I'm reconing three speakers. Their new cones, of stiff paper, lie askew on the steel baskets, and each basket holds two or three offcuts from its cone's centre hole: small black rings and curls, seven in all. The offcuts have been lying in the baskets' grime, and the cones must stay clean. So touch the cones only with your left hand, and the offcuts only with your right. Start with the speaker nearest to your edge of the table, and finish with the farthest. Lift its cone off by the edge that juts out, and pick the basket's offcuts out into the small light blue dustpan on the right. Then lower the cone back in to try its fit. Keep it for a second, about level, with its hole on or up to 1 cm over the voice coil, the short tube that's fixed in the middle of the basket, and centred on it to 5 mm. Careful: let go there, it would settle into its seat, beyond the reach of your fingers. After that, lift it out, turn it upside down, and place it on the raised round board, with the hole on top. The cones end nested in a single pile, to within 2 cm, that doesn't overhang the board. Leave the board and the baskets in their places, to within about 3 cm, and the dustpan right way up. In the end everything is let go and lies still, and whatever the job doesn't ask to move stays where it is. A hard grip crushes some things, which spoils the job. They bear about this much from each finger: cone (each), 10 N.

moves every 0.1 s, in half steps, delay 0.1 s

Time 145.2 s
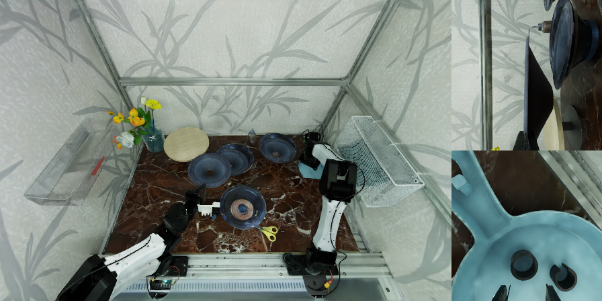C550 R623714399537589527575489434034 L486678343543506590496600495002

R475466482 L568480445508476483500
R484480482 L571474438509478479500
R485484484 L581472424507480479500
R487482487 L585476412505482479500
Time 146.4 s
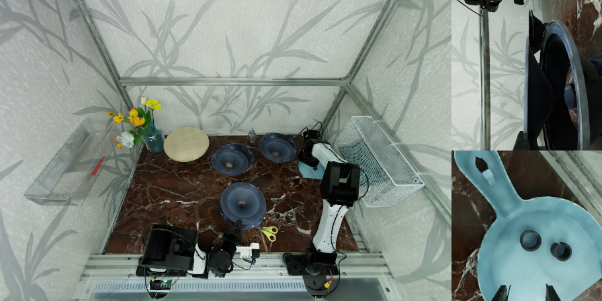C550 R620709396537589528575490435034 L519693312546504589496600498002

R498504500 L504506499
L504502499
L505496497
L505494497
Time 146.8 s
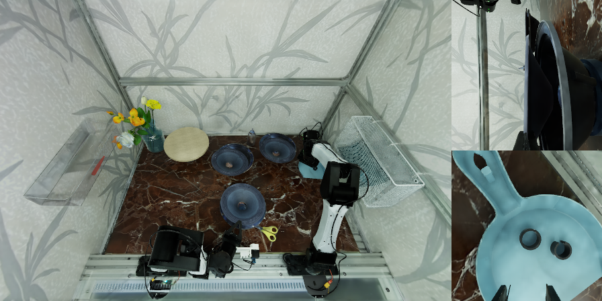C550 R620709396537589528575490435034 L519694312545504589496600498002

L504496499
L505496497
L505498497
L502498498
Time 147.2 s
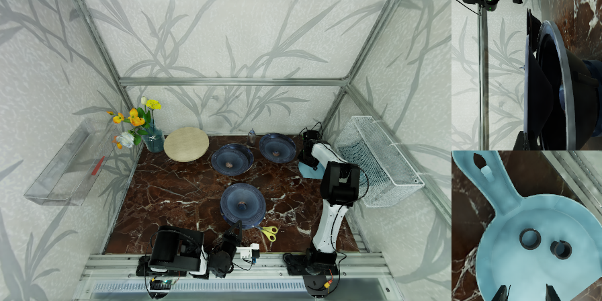C550 R620709396537589528575490435034 L519693312545503589497600498002

hold
hold
hold
L500498500500500498500
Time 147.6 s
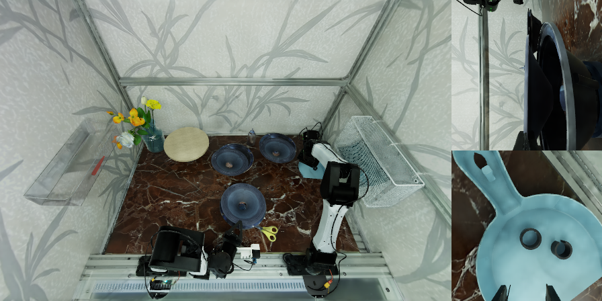C550 R620709396536589528575490435034 L519693311545503589497600498002

L500498500499500494500
L500508500
L500516500
L500520500500500500500
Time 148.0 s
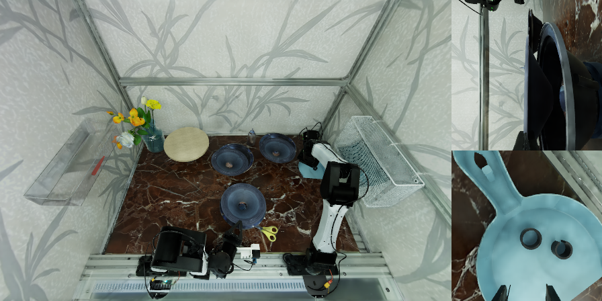C550 R620709396536589528575490435034 L519695312545503589498600498002

L500518498500500502500
L500510498
L500504500
hold
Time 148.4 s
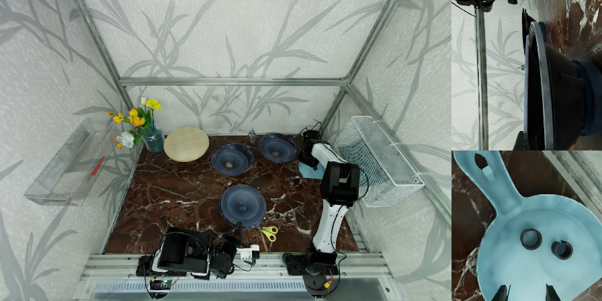C550 R620709396536589528575490435034 L519697311545504589495600498002

hold
hold
hold
hold
hold
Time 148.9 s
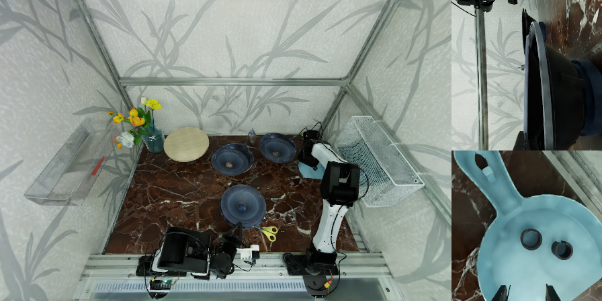C550 R620709396536589528575490435034 L519697311545504589495600498002

hold
hold
hold
hold
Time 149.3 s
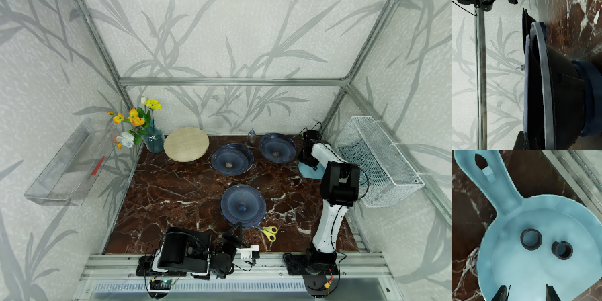C550 R620709396536589528575490435034 L519697311545504589496600498002

hold
hold
hold
L500498500501500506500
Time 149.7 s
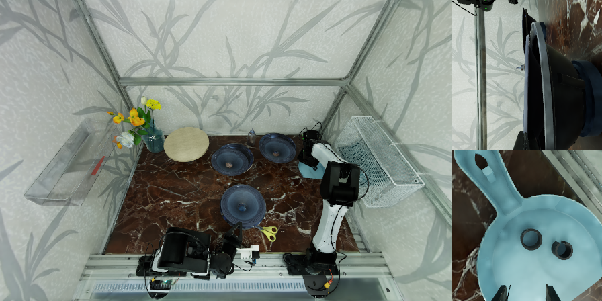C550 R620709396536589528575490435034 L519697311545504589496600498002

L498498500501500513500
L495480503500500516500
L495460505500500520500
L483434521496496509500
L473424537491492504500
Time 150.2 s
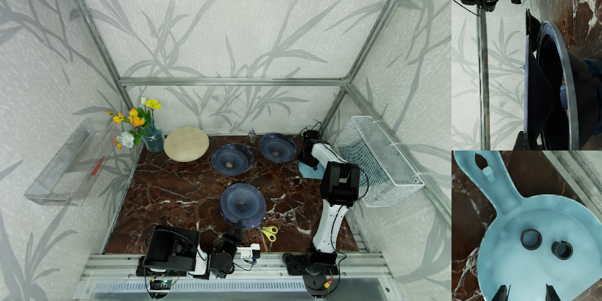C550 R620709396536589528575490435034 L518689312545504589497600497002

L454422568480482479500
L442422585469476456500
L431428597457474425500
L431432599450474401500
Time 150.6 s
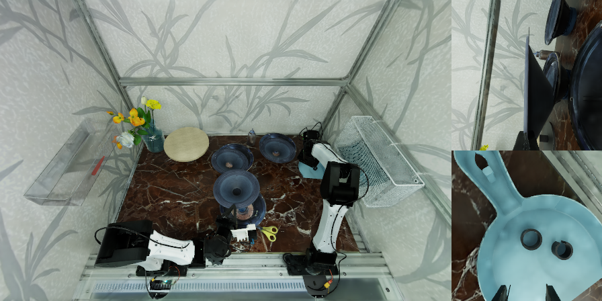C550 R620709396536589528575490435034 L509670326533503594526596488002

L431440599450476384500
L433446598451478372500
L433456598454480367500
L433460596458482359500
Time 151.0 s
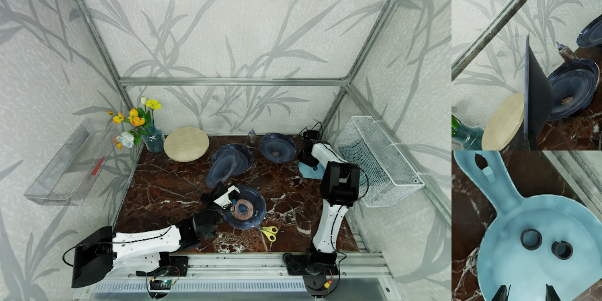C550 R620709396536589528575490435034 L494657344518505598581555482002

L434464594465486355500
L434466594470488350500
L432474591477490347500
L436478594482494344500
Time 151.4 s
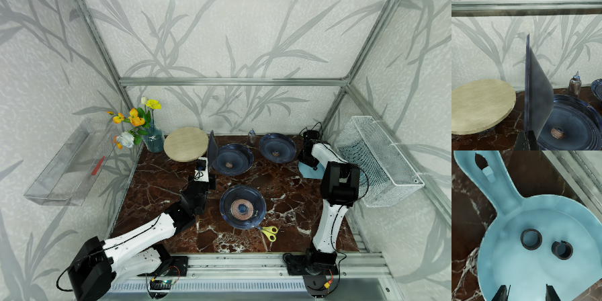C550 R620709396536589528575490435034 L479651362508507599598483493002

L438496595483496345500
L438502595488498344500
L438510595491500348500
L436516594496502352500
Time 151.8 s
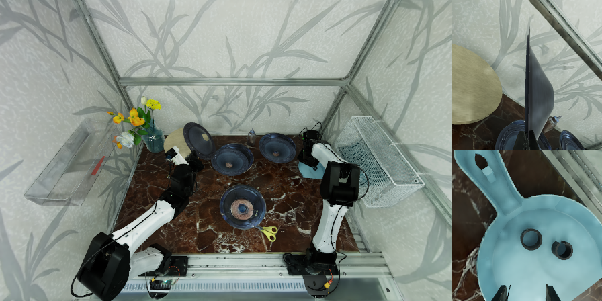C550 R620709396536589528575490435034 L464656378503510599560421506002

L437528590499504375500
L440534587501506396500
L448536578504508429500
L451534573508510457500
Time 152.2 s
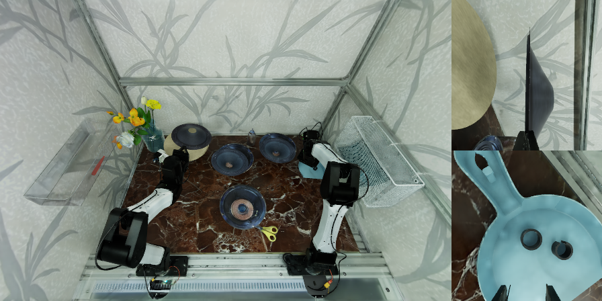C550 R620709396536589528575490435034 L451668393504513599509401513002

L457538566509510479500
L457542562510510494500
L464542551508508500500
L468542540508506502500
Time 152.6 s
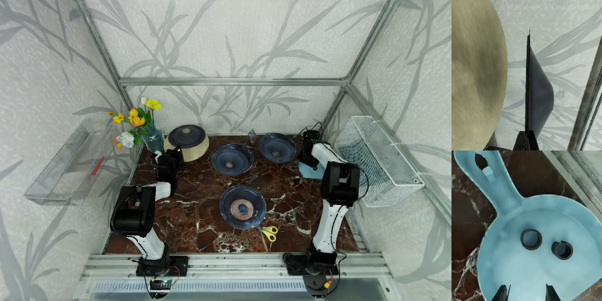C550 R620709396536589528575490435034 L442681403506514599500401514002

L480536524508502502500
L486534515505500503500
L494526507502500502500
L495522503497500503500
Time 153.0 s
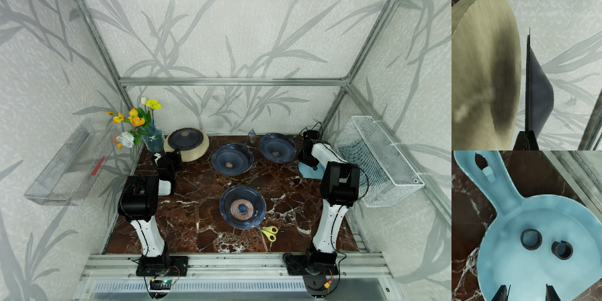C550 R620709396536589528575490435034 L440689406507514599500401514002

L496512501
L496510501
L496510501
L496510501
L496508501
L496508501
L496508501
L496508501
L498506500
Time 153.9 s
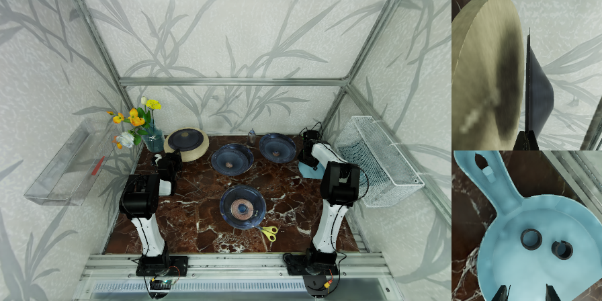C550 R620709396536589528575490435034 L439690406506514599500401514002

hold
hold
hold
hold
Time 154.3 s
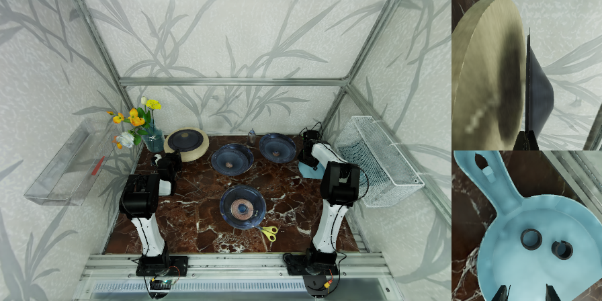C550 R620709396536589528575490435034 L439691406506515599501401515002

hold
hold
hold
hold
L500496502502500498516
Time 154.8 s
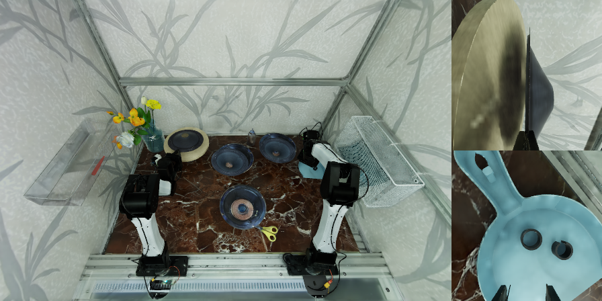C550 R620709396536589528575490435034 L439691406506515599501401515002

L500496502502500498516
L500496502502500498510
hold
hold
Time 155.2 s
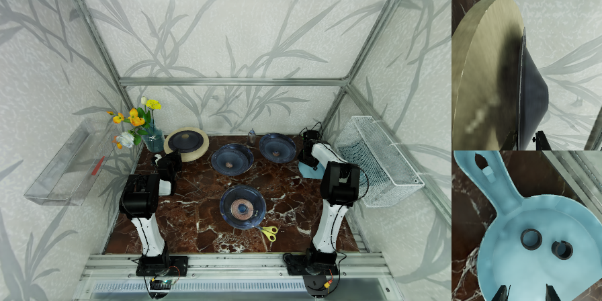C550 R620709396536589528575490435034 L439691406506515599501401515018

hold
L498514498490500500500
L499532494479500501500
L499544487463500502500
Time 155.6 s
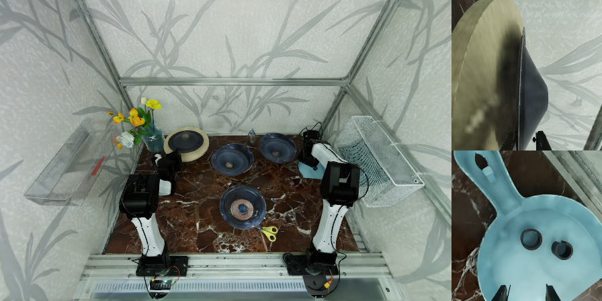C550 R620709396536589528575490435034 L439692406507517598501401517018

L498548483452500504500
L498530481450500505505
L499520477448500505505
L498512471456500504500
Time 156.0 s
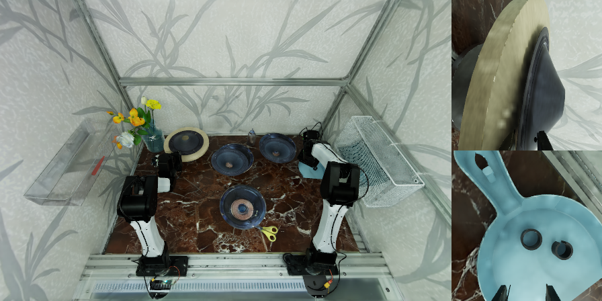C550 R620709396536589528575490435034 L440696406507536593502407536022

L499504467462500504500
L504492456478506507500
L505476450492510510500
L515468444505526532500
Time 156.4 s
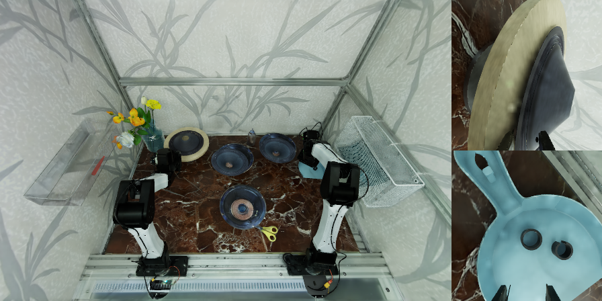C550 R620709396536589528575490435034 L440693402508545589506411545022

L521476435509540553500
L533484442518558584507
L543482452527574607507
L552478458539584619511
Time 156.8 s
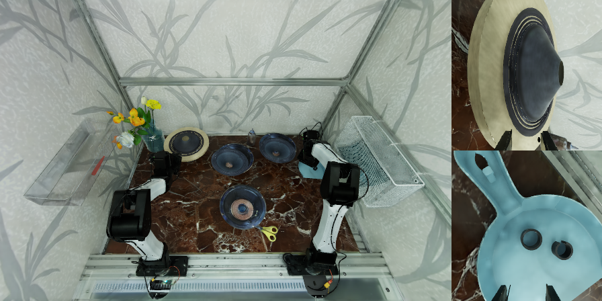C550 R620709396536589528575490435034 L443691395515543589540415534029

L562474461548590623507
L569472458559594622506
L576470455567594622500
L580472452576594617500
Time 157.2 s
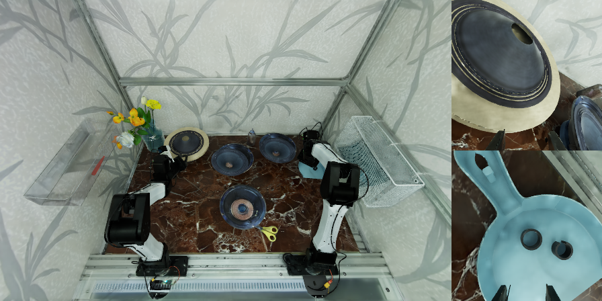C550 R620709396536589528575490435034 L452688391532536587586450489038

L583472449583594615500
L586472447592592609500
L588476446599590606500
L588482444607586600500
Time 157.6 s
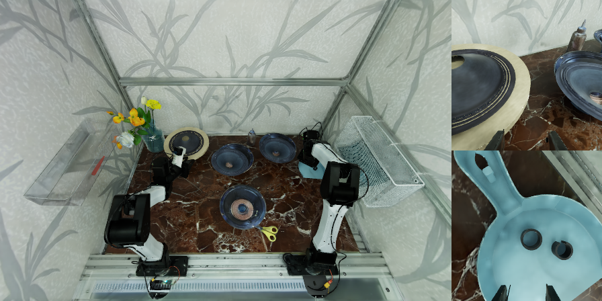C550 R620709396536589528575490435034 L462684386553525581582510443038

L589494442610584596500
L583506443614578593500
L578512444618572588500
L571514448619566580500
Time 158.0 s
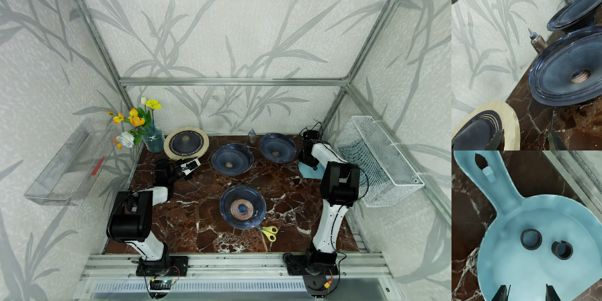C550 R620709396536589528575490435034 L474682381573514567538572442038

L564516451617560573500
L552520458598548559500
L545518465578538544500
L532520474545526527500
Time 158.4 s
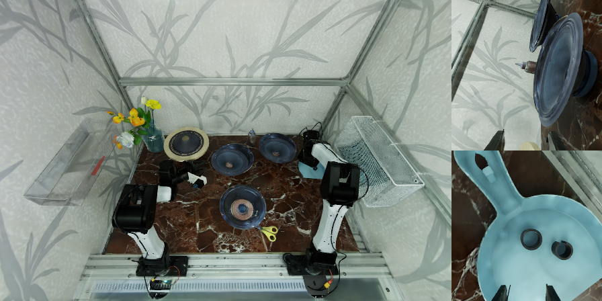C550 R620709396536589528575490435034 L482684376585509552498599485038

L524522483519516515500
L515518487505508505500
L513512489500506502500
L510508490
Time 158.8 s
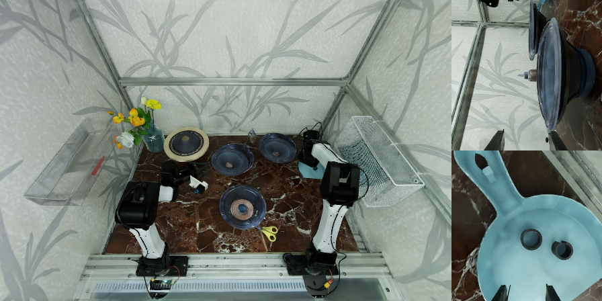C550 R620709396536589528575490435034 L483686375586509550494599492038

L511508488496504501500
L511510488494504501500
L511510488494504501500
L508510490494504501500
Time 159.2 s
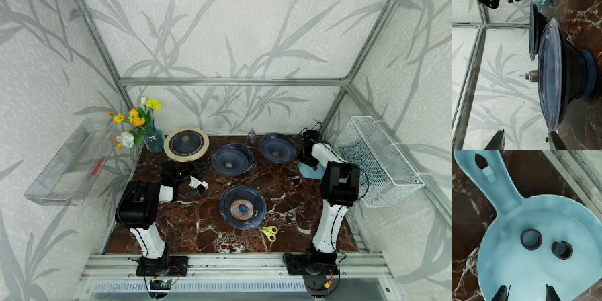C550 R620709396536589528575490435034 L484686375587509549494600493038

L506510491494502501500
L501508494
L501506494
L499504496
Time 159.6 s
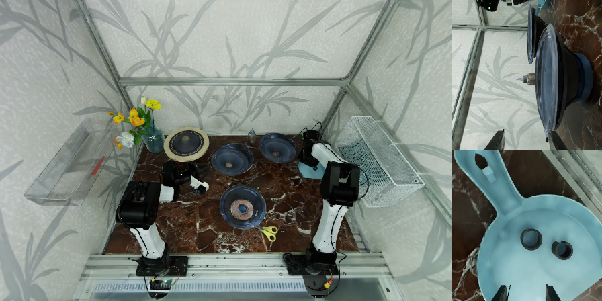C550 R620709396536589528575490435034 L484687374587510548493599491038

hold
hold
hold
hold
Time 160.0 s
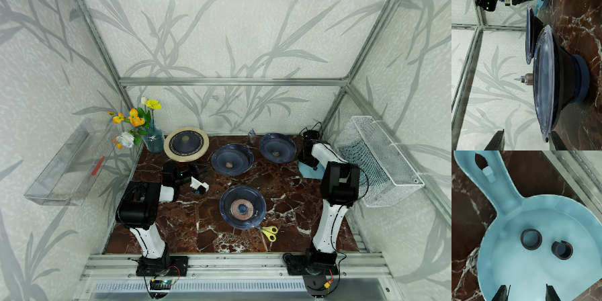C550 R620709396536589528575490435034 L484688374587511548493599490038

L500496500
L500496500
L500494500
L500496500
L500496500
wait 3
L503498505504502499500
L506500508506502499500
L512514519
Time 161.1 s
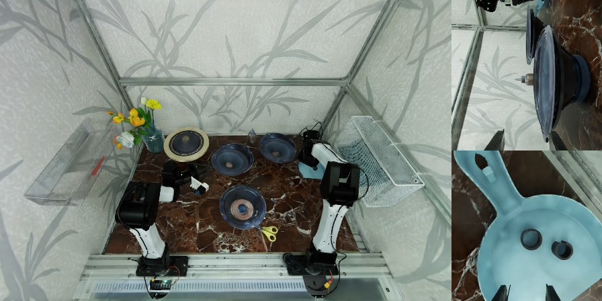C550 R620709396536589528575490435034 L484687374587510548493599491038

L518534529502502498500
L526544539496500499500
L529538545
L533522544498496500500
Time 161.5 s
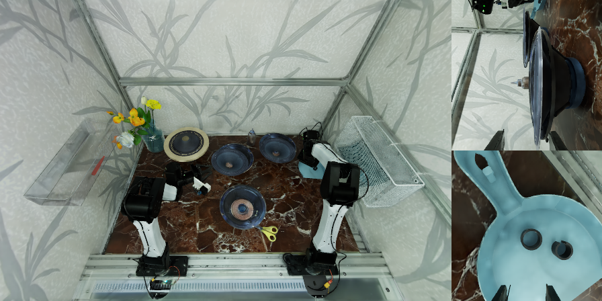C550 R620709396536589528575490435034 L489693377589511545493599490038

L533516544
L527514535498496500500
L521514525498500500500
L508512520496498499482
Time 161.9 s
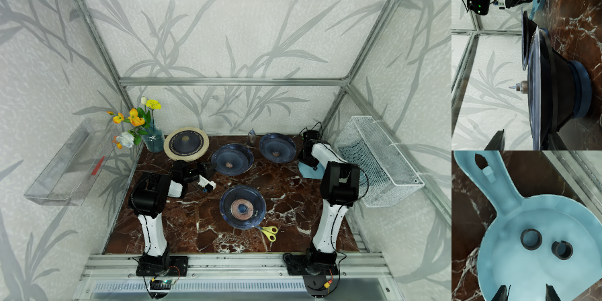C550 R620709396536589528575490435034 L494693379589511544492599492038

L502514517496498499482
L501514515496498499489
L501514515
L501514515
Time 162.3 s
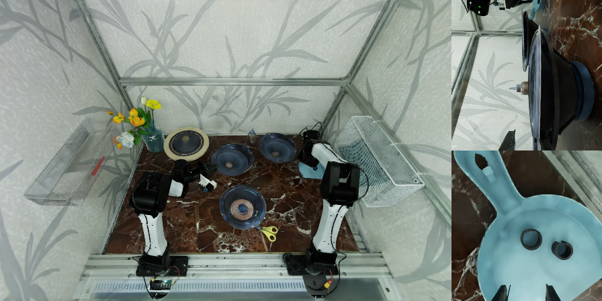C550 R620709396536589528575490435034 L494693380589510544492599492019

L501512515
L500510510496498499486
L499504506498498500486
L499500506498498498495
